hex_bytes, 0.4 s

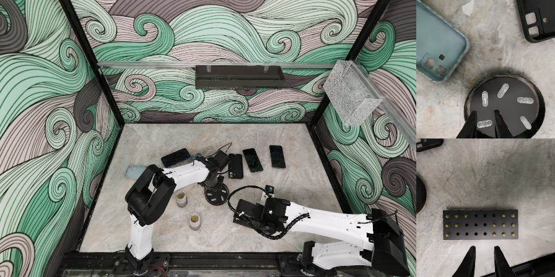R 202 796 282, 13 90 42, 95 0 -31, 22. L 22 860 447, 10 96 25, 94 0 -34, 22. Camera 908, 0 77 64, 100 0 0

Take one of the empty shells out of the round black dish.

800800800800800800C497EC7FD83C7FB8287FFC55
